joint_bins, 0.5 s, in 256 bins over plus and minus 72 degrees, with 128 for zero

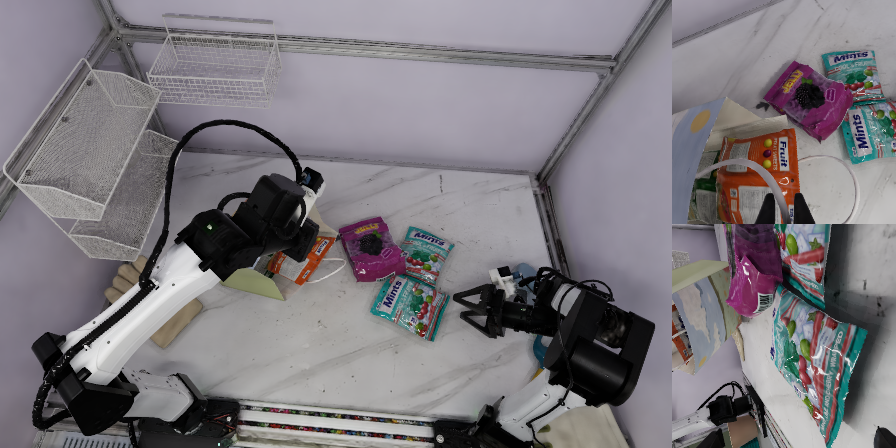R joints -28 101 48 -56 -62 -23, 264 -268 81, 28 86 -43, -13 -41 -90, 81. L joints -39 80 88 -55 -6 -7, 302 81 304, 59 -35 -73, -50 -87 1, 8. Camera -100 6 942, 55 3 -84, 8 -100 2

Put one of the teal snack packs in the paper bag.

126 132 128 128 127 125 225 128 128 128 128 128 128 9
